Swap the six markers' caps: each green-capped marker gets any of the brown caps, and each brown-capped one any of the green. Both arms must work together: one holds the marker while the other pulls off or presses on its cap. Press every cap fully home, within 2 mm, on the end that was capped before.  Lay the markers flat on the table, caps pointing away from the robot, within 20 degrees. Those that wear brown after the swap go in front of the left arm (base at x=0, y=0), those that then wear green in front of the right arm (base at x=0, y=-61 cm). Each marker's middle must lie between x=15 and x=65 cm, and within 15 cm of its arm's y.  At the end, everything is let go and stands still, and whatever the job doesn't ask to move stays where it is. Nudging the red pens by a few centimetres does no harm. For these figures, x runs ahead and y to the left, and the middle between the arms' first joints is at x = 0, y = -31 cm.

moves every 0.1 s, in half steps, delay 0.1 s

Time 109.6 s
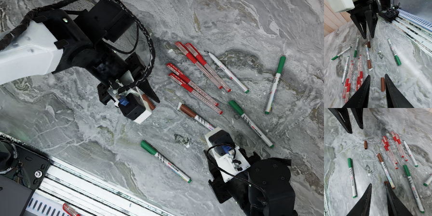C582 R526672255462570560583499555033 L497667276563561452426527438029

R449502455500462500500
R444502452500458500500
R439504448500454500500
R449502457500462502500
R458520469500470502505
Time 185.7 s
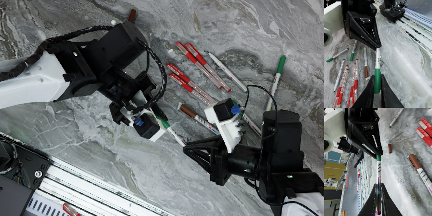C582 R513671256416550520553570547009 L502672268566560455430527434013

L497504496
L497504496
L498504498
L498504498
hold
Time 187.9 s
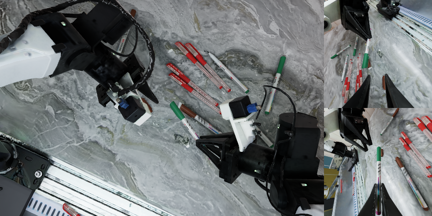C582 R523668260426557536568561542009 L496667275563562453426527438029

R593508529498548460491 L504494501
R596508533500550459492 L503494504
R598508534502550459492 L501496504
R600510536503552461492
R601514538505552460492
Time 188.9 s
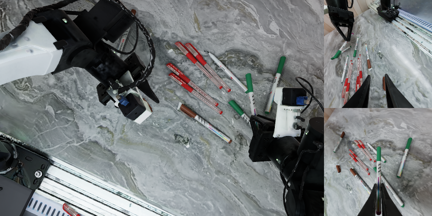C582 R553673272482576563597523500009 L496667275563561452427526437029

R608536530508556458492
R606530531512556457492
R588532524512546465492
R572532517513538473492
R549532511511526482492
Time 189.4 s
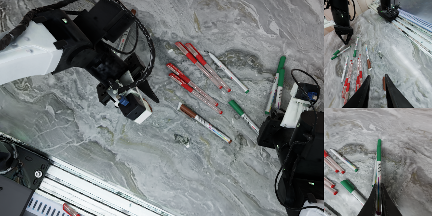C582 R567683277512575564597504477009 L496667275563561452427526437029

R536534505510520488492
R527520503508516490492
R521518492505514493492
R519514484499512494492
R517510482497512494492
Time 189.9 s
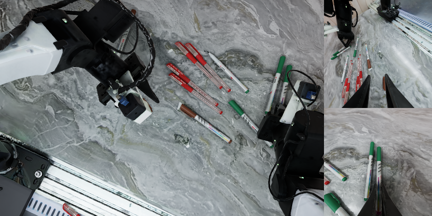C582 R569686280517571568596502474009 L496667275563561452427526437029

R517510482497512494517
R517510482497512494516
R517510482497512494513
R515510483497510496500
R515510481497510496500
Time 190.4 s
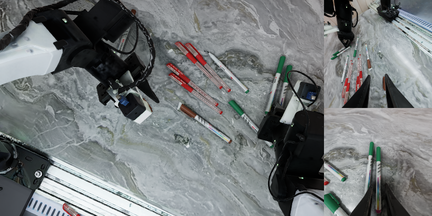C582 R570686279518571568596501473024 L496667275563561452427526437029

R513506485497510496500
R509502492500508498500
R507502495
R505474503508502498500
R502446512516500497500
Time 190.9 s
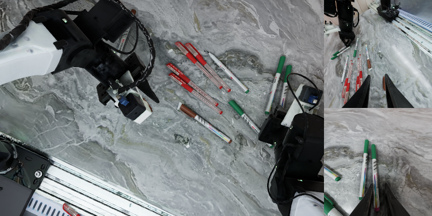C582 R571687278522571567595500468024 L496667275563561452427526437029

R501432518522498498500
R500424522524498497500
R494442509514482497500
R487456498506466497500
R477470486500452498500
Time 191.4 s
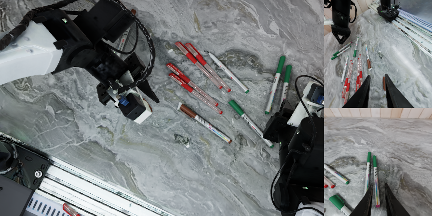C582 R572676280522563574596501471024 L496667275563561452427526437029

R469482475495442497500
R456492470493436497500
R449494469493432497500
R447494467493430497500
R447494467494430499500
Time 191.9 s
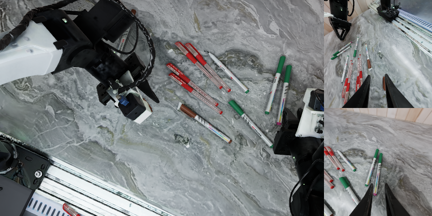C582 R570675274501567575600499500024 L496667275563561452427526437029

R449496467496430499505
R450492471498430498505
R450488475502430498508
R453486478504430499505
R455492476502430502507
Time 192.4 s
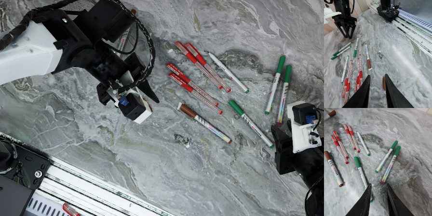C582 R564678267478572566594498533033 L496667275563561452427526437029

R454498472500430502505
R455504476501438504505
R453508480503446504500
R462514491503462506500
R470514502505474507500
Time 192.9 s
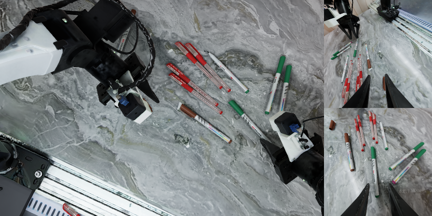C582 R559683262461575553580500560040 L496667275563561452427526437029

R478508510507482507500
R480502514511486506500
R482500514511488506500
R481502510509490506500
R480506504508490509500
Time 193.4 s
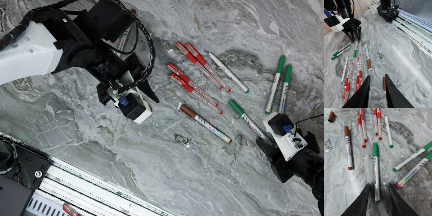C582 R559686263460575553578498562040 L496667275563561452427526437029

R478508502506490509500
R480506502506490509500
R481506497503492507500
R482506493499492506500
R482506489497492507500
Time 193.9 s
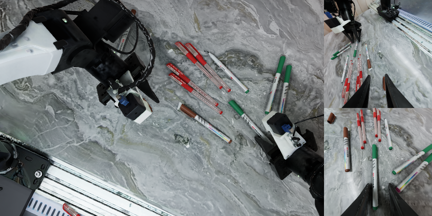C582 R558687265458572555578497563040 L496667275563561452427526437029

R484508489497492507500
R484506489497492507500
R484506489497492505500
R486506489497494505500
R488506488495496505500
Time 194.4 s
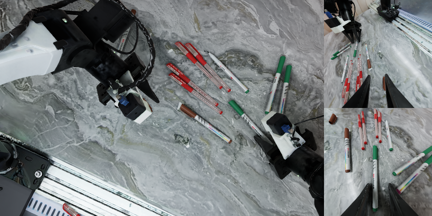C582 R558687265457571556577496564040 L496667275563561452427526437029

R488506490495496505500
R490506490494498503500
R494506491
R497506493
R499506494
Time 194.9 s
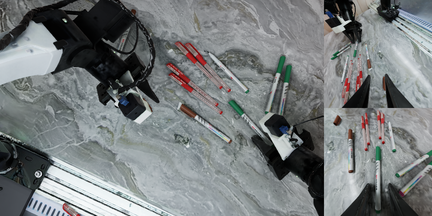C582 R557687265454570554575498566040 L496667275563561452427526437029

R501504494
R501504494
R501504494
R501504494
R501504494
R501504494
R499504494
R499504496
R499504496
R499504496
R499504496496502501460
R499504496496502501460
R506504499500502498482
R509502502499504496492
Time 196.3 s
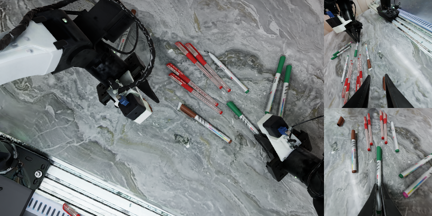C582 R555687264452570553575500567009 L496667275563561452427526437029

R509502502499504496492
R509502502499504496492
R509502502
R509502502
R512482510509504492492
R516460517516504489492
R516450521522502488492
R516440530526502489492
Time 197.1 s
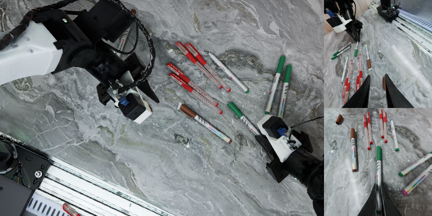C582 R556686263457573553576498565009 L496667275563561452427526437029

R504428532519500503492
R492412532511498514492
R464408527501498526492
R439406524497498535492
R441422521502498532492
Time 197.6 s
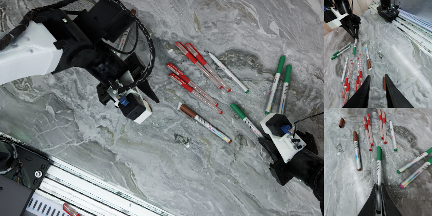C582 R553680262454576547576506564009 L496667275563561452427526437029

R434426515497498537492
R428422518495500540492
R440420528504500534492
R432422527503502538492
R425426524500504543492
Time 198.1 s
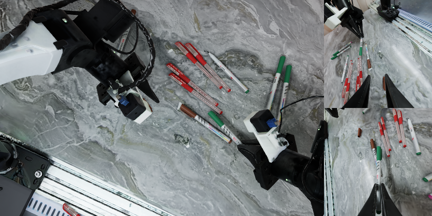C582 R542677257443575534575529560009 L496667275563561452427526437029

R437430530507502537492
R430434530504502540492
R422438529500502545492
R433440531506500540492
R426450528502502542492
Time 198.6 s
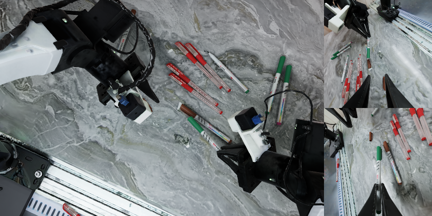C582 R529675253432570523569550553009 L496667275563561452427526437029

R423460525498504545492
R429462524502502540492
R433460525504502542492 L506510489500502500508
R439454532508502541492 L509518482502502498508
R445454533511500537492 L509520482500500500505
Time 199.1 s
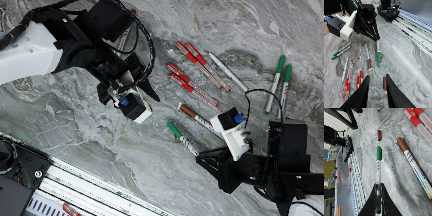C582 R520677251425564517564564542009 L497667276563561452427528438035

R460452534516498532492 L509524474
R475448537521498526492 L513524473
R480448536523498522492 L513524473
R482450532522496520492 L512522477
R484452532524494520492 L508520480
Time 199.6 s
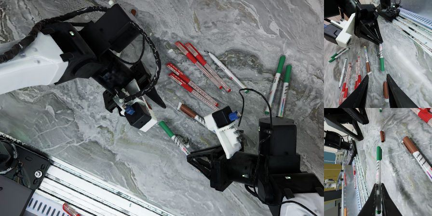C582 R516678251422560516561570537009 L500670272563561452427528438037

R483452530524494520492 L508518480
R485456529524494518492 L508518478
R486460525521496514492 L508520478
R492468522516496511492 L504518481
R495476517511498506492 L501516485
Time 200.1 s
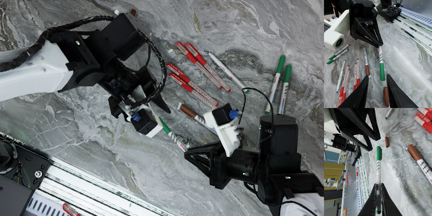C582 R514674254417553519555571543009 L502671270564561453427528438037

R498484513509500502492 L498512490
R499490506 L496512491
R501496504 L496512489
L496512489
R502504500 L496510491
